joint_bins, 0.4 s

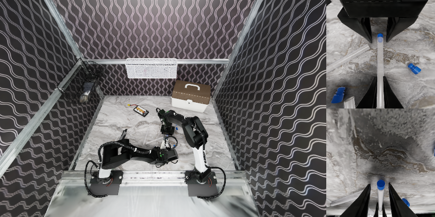R joints 34 118 83 -59 -4 44, 297 -91 17, -10 3 -99, -18 -98 -1, 37. L joints -78 116 65 -17 -41 -57, 195 -73 16, 69 -13 -71, -19 -98 -1, 13. Camera -135 -57 891, 63 0 -78, 0 -100 0

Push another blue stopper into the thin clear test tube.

129 128 128 128 128 127 104 128 127 127 130 128 129 104
